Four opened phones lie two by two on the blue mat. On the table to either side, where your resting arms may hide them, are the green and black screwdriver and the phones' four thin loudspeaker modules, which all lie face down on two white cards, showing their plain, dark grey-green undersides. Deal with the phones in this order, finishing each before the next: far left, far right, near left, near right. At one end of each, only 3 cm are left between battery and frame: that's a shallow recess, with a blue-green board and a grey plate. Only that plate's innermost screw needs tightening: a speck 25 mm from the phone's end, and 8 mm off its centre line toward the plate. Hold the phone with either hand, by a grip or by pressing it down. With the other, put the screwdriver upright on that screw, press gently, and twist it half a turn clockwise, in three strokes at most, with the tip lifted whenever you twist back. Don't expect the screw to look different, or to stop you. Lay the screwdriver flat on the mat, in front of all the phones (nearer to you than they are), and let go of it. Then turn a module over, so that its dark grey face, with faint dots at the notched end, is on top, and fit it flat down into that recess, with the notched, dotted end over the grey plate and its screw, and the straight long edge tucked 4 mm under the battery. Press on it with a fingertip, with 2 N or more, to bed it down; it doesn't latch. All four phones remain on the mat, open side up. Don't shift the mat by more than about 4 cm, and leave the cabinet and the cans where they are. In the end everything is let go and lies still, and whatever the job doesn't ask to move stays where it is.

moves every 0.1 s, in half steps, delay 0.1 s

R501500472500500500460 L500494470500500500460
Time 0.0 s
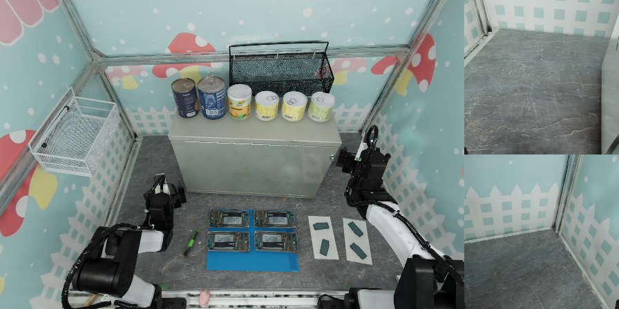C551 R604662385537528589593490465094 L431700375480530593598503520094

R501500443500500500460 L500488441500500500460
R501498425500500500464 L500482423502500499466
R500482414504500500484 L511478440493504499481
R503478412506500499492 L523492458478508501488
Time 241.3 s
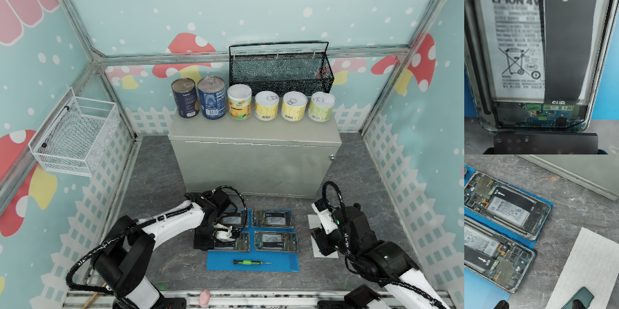C551 R560687327475577559592500540041 L469718327490600501497501400057

L513520502
L510516502
L510514502
L509512500
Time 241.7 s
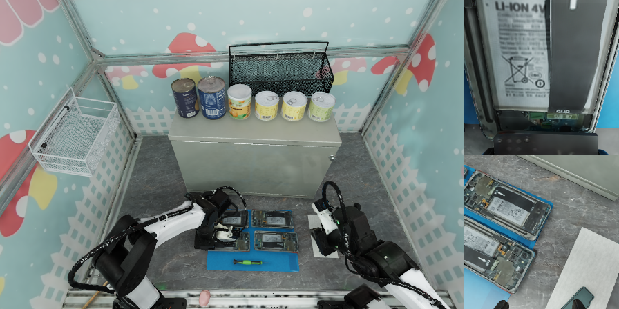C551 R560687327475577559592500540041 L469719328491600502497501400057

L509512500
L509512500
L508510498
L508506498
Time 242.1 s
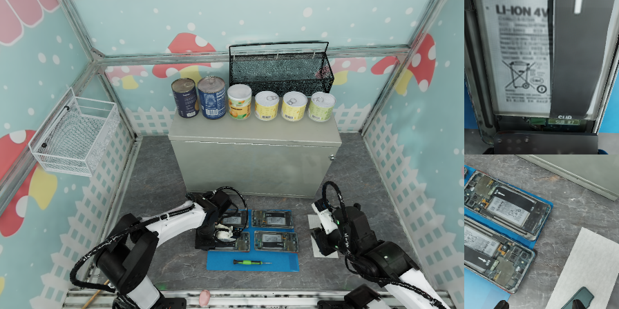C551 R560687327475577559592500540041 L470721328491600501498501400057

L504502500
hold
hold
hold
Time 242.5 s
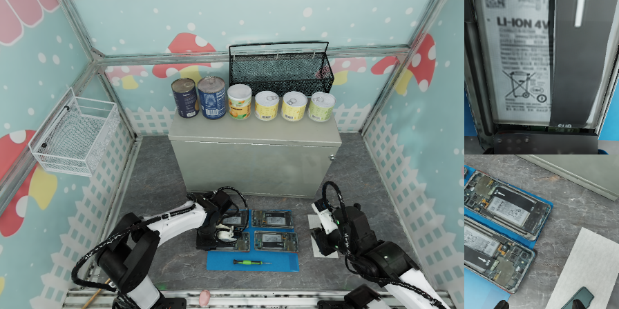C551 R560687327475577559592500540041 L470721328492600501498500400057

hold
L500502500
L501504502
L501506502
L501504502
hold
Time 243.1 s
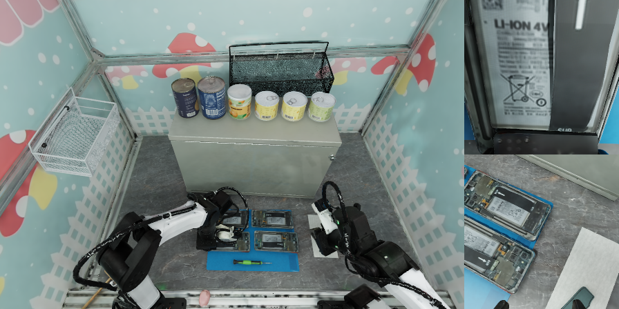C551 R560687327475577559592500540041 L471722328492600500498500400057

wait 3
L502500499501500497500
L504500500
L507500501502500495500
L509500500
L511500499
L510498497
L512500496499502494500
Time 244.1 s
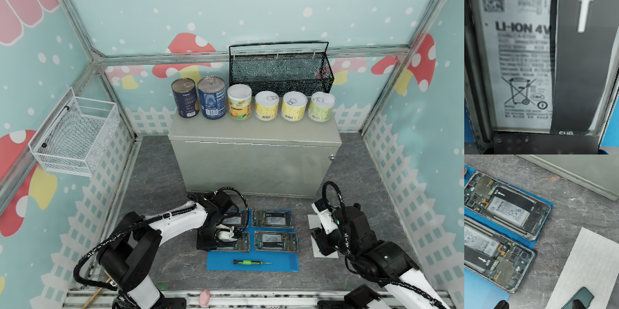C551 R560687327475577559592500540041 L471722328492600500499500400057

L512500498499502494500
L512500498499502494500
L512500498499502494500
L512498498499502494500
L512498498499502494500
L510498497499502494500
L510498497
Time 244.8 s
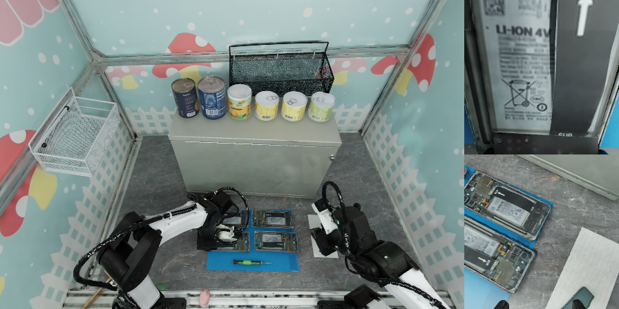C551 R560687327475577559592500540041 L471722328493600500499500400057

L506498499
hold
hold
L500498500502500499514
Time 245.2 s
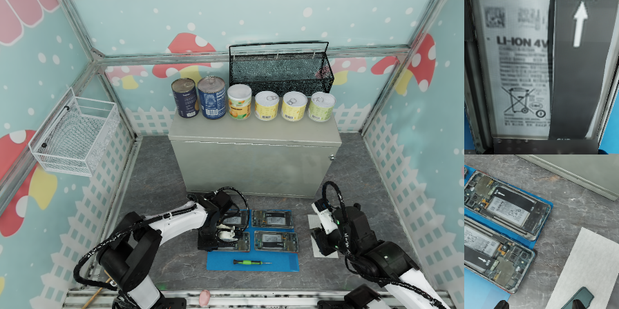C551 R560687327475577559592500540041 L472722328495600500499500400057

L500498500500500500508
hold
L497496504
L496496505
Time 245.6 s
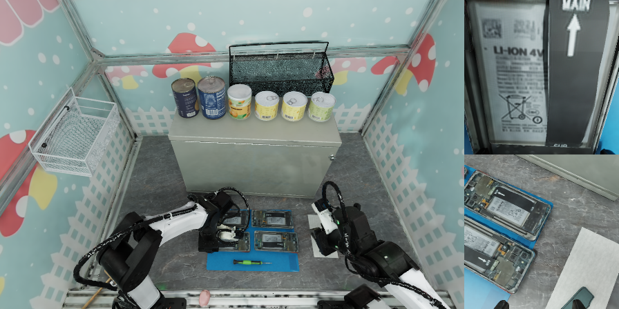C551 R560687327475577559592500540041 L473722327496600499498499400066

L496498505
L496498505
L494472506
L491446505
L480418506503500501460
L472406506504500498460
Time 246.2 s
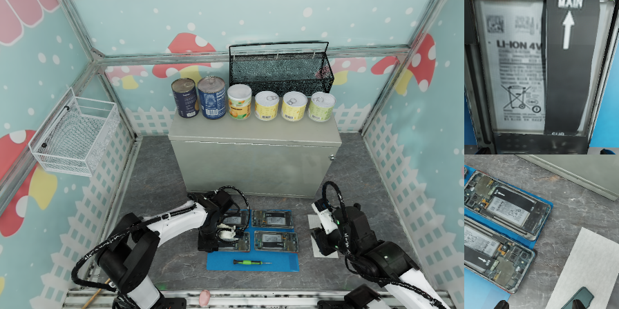C551 R560687327475577559592500540041 L473719328497600500498500400056

L469434501500500500460
L474466493497502504474
L486492491494502506486
L493496495496502505500
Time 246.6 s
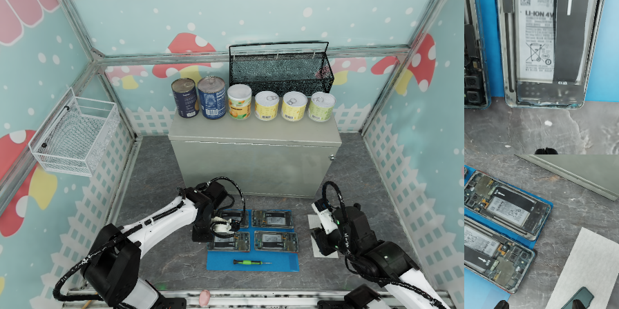C551 R560687327475577559592500540041 L470709328498600502499502400000

L496496500
L496496502
L497498504
hold
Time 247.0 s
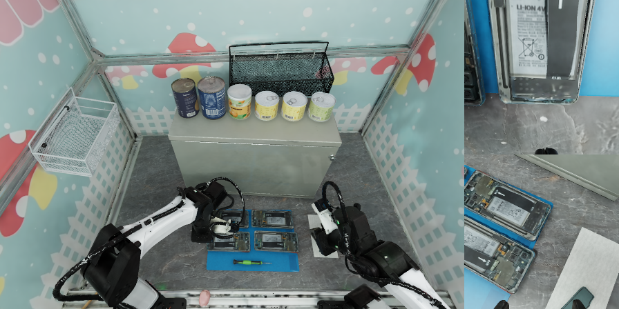C551 R560687327475577559592500540041 L470708328497600500498500400000

hold
hold
hold
hold
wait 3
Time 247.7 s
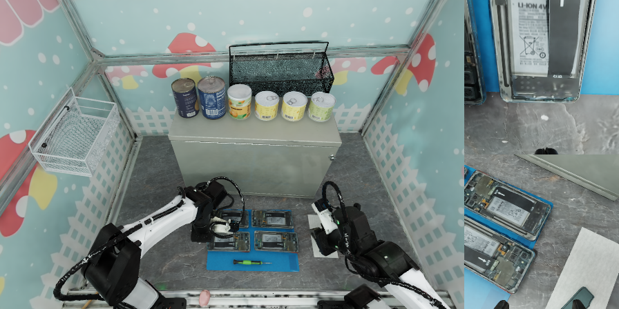C551 R560687327475577559592500540041 L469708328497600500498500400000

hold
L504522498510500506500
L507542496519500510500
L506544494519498510500
L508544498514496509500
L509538509511494508500
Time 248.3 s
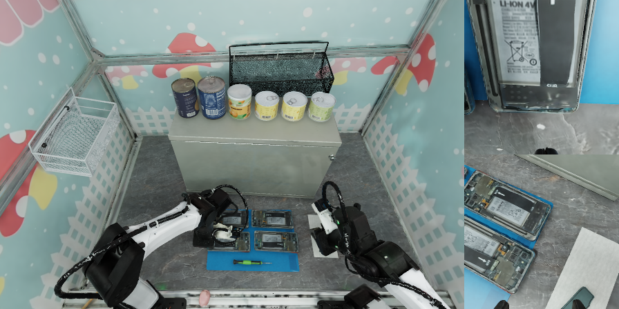C551 R560687327475577559592500540041 L469713326491599505495505400000

L508540507508494507500
L504538500505496504500
L504532498
L504528498
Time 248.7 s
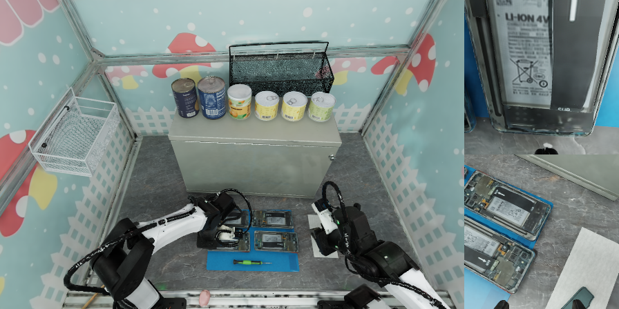C551 R560687327475577559592500540041 L471718328488599508497508400000

L505528497503498496500
L508526494
L510524493502498495500
L512522493501498493500
